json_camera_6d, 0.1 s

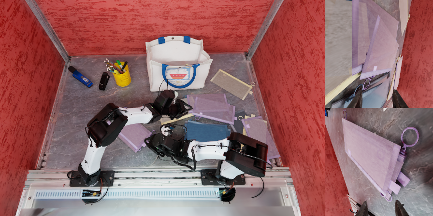R -67 166 950, -66 -4 75, 58 62 54, 34. L 132 10 1026, 83 2 56, 48 -52 -70, 37. Camera 982, -1 -47 -88
{"right": {"position": [-0.067, 0.166, 0.950], "rotation": [0.486, -0.786, 0.383, 0.577, 0.617, 0.536], "gripper": 0.034}, "left": {"position": [0.132, 0.010, 1.026], "rotation": [-0.277, -0.852, 0.444, 0.484, -0.523, -0.702], "gripper": 0.037}}

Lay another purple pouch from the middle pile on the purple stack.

{"right": {"position": [-0.016, 0.153, 0.950], "rotation": [0.495, -0.828, 0.265, 0.691, 0.559, 0.458], "gripper": 0.035}, "left": {"position": [0.132, 0.010, 1.026], "rotation": [-0.277, -0.852, 0.444, 0.484, -0.523, -0.702], "gripper": 0.038}}
